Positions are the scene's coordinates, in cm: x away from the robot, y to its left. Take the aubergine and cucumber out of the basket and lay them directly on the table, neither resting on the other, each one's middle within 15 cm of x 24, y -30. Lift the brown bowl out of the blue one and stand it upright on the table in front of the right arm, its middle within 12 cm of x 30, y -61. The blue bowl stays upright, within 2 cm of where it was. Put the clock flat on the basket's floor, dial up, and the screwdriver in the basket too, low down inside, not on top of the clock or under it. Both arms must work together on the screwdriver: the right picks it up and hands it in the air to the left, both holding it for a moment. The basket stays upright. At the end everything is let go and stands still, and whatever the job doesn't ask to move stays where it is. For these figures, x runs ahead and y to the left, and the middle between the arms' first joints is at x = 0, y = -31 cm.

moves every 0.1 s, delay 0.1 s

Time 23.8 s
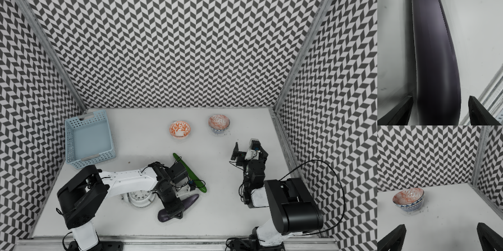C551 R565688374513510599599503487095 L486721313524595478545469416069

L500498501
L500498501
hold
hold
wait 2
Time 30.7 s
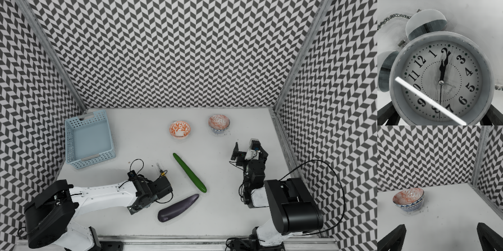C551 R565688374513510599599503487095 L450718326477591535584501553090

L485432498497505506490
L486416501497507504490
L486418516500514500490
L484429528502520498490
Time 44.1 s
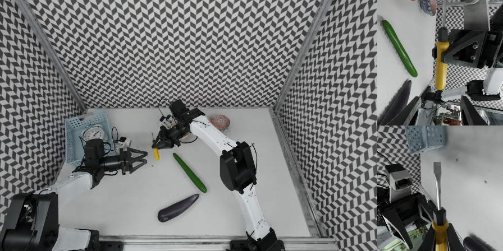C551 R463682367422558478556581515015 L457680352595518526517402504049

hold
hold
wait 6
L511500508502498500500
L521501516504496500500
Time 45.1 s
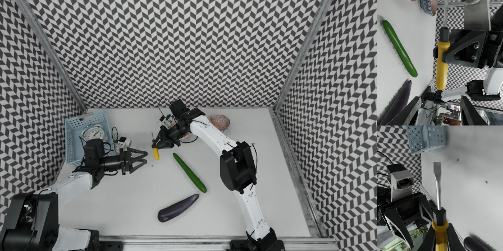C551 R462681367421558478556582515015 L457680353595518526517402504049

L527499517504496499500
L527496516505497499500
L520495511504497499500
L515496507504499499500
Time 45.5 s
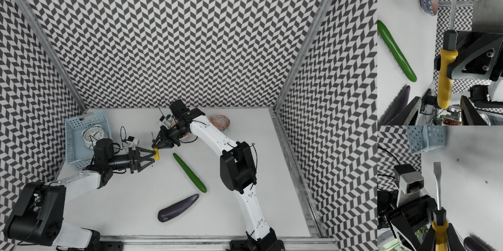C551 R462681367421558478556582515015 L466683355595518526518402504049

L510497503503499499500
L507499501502500499500
L505498501
L503498501
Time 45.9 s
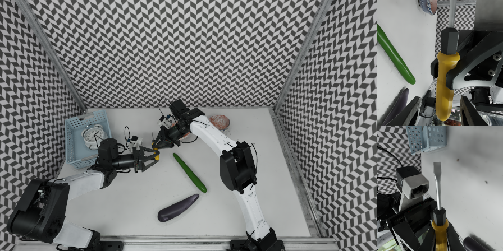C551 R462681367421558478556582515015 L469683356595518526518402503049

L502498502
L502497501
L502497501
L502497501
L501498501
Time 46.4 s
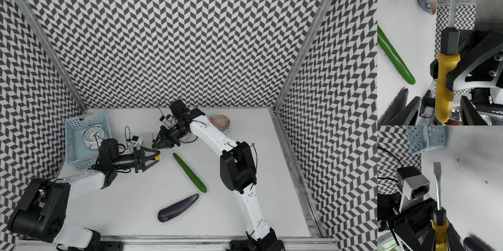C551 R462681367421558478556582515015 L469683356595518526518402503049

hold
hold
hold
hold
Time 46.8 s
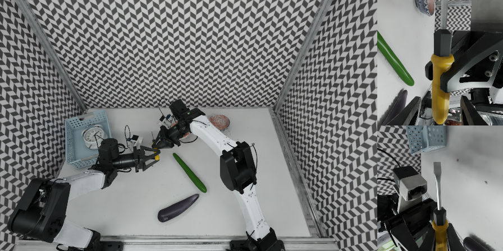C551 R463681367421558478556582515015 L469682356595517527517401501049

hold
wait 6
L500501499500500500460
L500501499500500500460
L500501500500500500470
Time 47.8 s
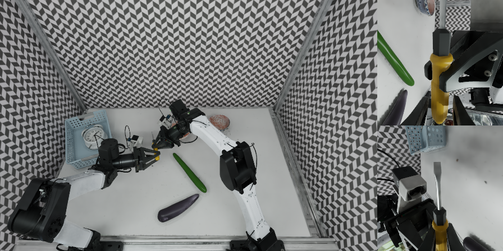C551 R463682367421558478556582515015 L469682356595517527517402502024

L500500500500500500483
L500500500500500500483
L500500500500500500483
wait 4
R500500500500500500530
R500500500500500500530
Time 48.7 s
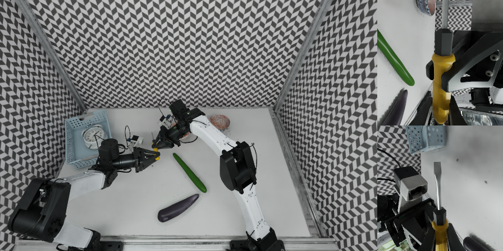C551 R463682367421558478556582515017 L469682356595517527517402502018

R500500500500500500524
hold
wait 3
R520498501500499496500
R541497502501497491500
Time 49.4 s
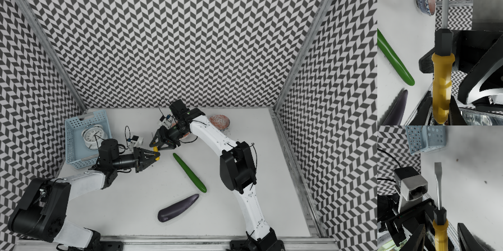C551 R463682367422558478556581515044 L469683356595517527517402502018

R561499512509494483500 L485503488500504503490
R572506519515491476500 L470507476499508506490
R574519525523487468496 L449512472503510516490
R574531527526484461500 L435514473507511524490
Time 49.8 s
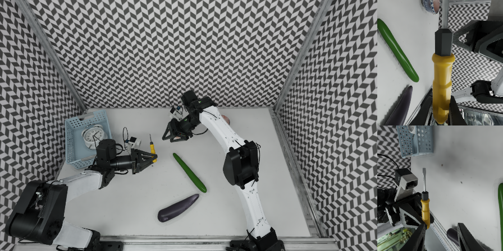C551 R481678377432573488567567531043 L461685353594524526524403502018

R570535536531482457495 L432508482515516532490
R568532547534482456500 L426504485520522538490
R570526550533482455495 L417504492522526544490
R573520550531483454500 L408505497523529549490
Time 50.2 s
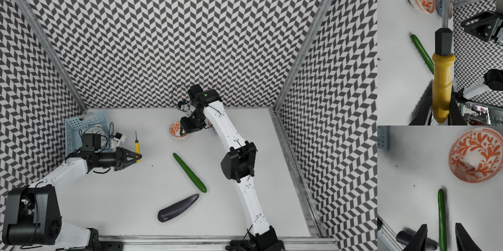C551 R496684389461592506577529556037 L447685356588540525544411488018

R573517549528484452495 L402504497522534552490
R571517550527485451500 L400504496519537553490
R565512544523486454500 L404505493514541551490
R559504540521487458500 L413506488508541547490
